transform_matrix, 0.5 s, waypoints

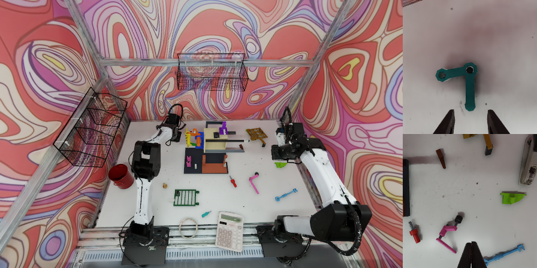R 307 -313 205, 42 2 -91, -3 -100 -3, 0. L 545 232 56, 49 13 -86, -13 -97 -22, 34. Camera -123 65 890, 64 -2 -77, -2 -100 1
right matrix: 0.908 -0.028 0.417 0.307 -0.039 -0.999 0.017 -0.313 0.416 -0.031 -0.909 0.205; gripper: 0.000
left matrix: 0.860 -0.129 0.494 0.545 -0.221 -0.966 0.133 0.232 0.460 -0.224 -0.859 0.056; gripper: 0.034

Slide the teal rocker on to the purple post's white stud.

right matrix: 0.908 -0.002 0.420 0.307 -0.025 -0.998 0.050 -0.312 0.419 -0.055 -0.906 0.199
left matrix: 0.856 -0.121 0.503 0.569 -0.222 -0.964 0.146 0.234 0.468 -0.237 -0.852 0.023
